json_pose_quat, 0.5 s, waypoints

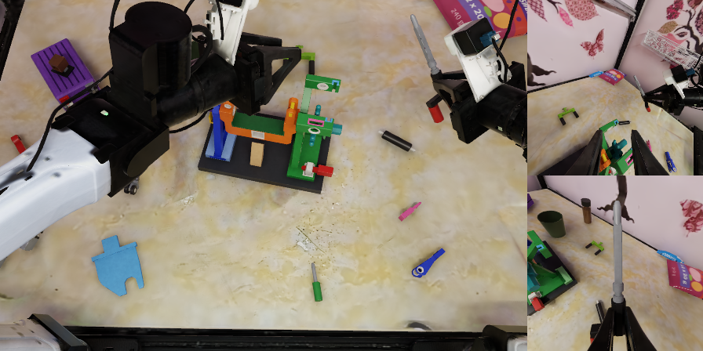R 375 -243 192, 75 39 -53, 55 -81 19, 14. L 361 -3 277, 59 -77 -24, -70 -64 31, 33. Camera -2 12 712, 41 1 -91, 1 -100 -1
{"right": {"position": [0.375, -0.243, 0.192], "rotation": [0.062, -0.822, -0.299, -0.481], "gripper": 0.014}, "left": {"position": [0.361, -0.003, 0.277], "rotation": [0.358, 0.753, -0.229, 0.502], "gripper": 0.033}}

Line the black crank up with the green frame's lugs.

{"right": {"position": [0.380, -0.137, 0.270], "rotation": [0.118, -0.648, -0.447, -0.605], "gripper": 0.000}, "left": {"position": [0.358, -0.046, 0.327], "rotation": [0.427, 0.705, -0.144, 0.548], "gripper": 0.032}}
